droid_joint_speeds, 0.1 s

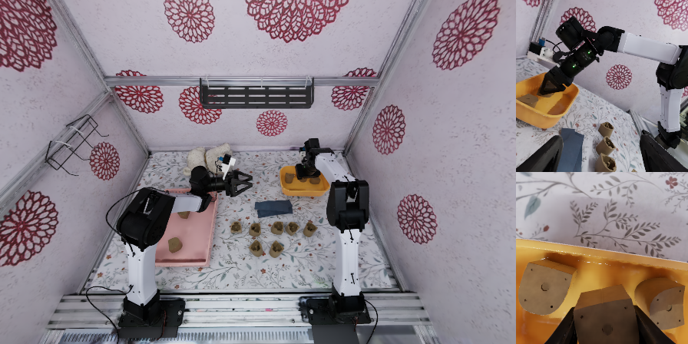R joints 3 135 115 -50 -2 -4, 539 -269 60, 35 5 -93, 13 -99 0, 46. L joints -20 124 67 66 66 -40, 406 -10 192, 4 -100 6, -86 -1 52, 71. Camera -52 -41 799, 64 -1 -77, -1 -100 0

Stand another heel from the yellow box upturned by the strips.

[-0.07, 0.18, 0.60, -0.78, -0.52, 0.29, 0.66, 0.00, 0.00, 0.00, 0.00, 0.00, 0.00, 0.18]
